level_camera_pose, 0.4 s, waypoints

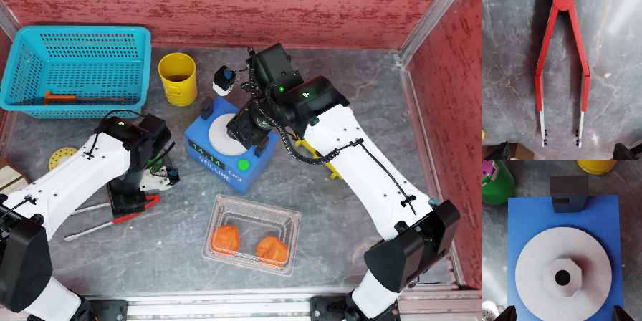R 38 639 360, -39 87 30, 60 -1 80, 59. L -225 764 228, -32 94 -11, 34 0 -94, 67. Camera 851, 5 92 39, 100 -6 0
R509660340461587530560499580059 L444691307468594489534500406067

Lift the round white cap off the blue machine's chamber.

R506673343460586531560499580060 L444691307468594489534500406068
